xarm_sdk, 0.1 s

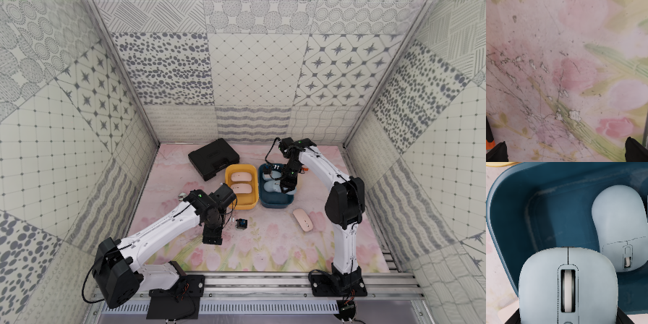R 372 -133 117, -8 12 -99, 96 -25 -10, 59. L 170 151 137, 10 -9 -99, -99 9 -11, 92. Camera -109 63 883, 63 -1 -78, 0 -100 1
right.set_servo_cartesian([372.0, -133.4, 117.3, -174.1, -5.6, 75.1])
right.set_gripper_position(537)
left.set_servo_cartesian([170.0, 151.1, 136.7, -173.9, -4.5, -95.8])
left.set_gripper_position(837)

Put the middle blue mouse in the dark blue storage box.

right.set_servo_cartesian([364.8, -118.2, 119.7, -171.8, -7.6, 82.8])
right.set_gripper_position(492)
left.set_servo_cartesian([170.0, 151.1, 136.8, -173.9, -4.5, -95.8])
left.set_gripper_position(847)
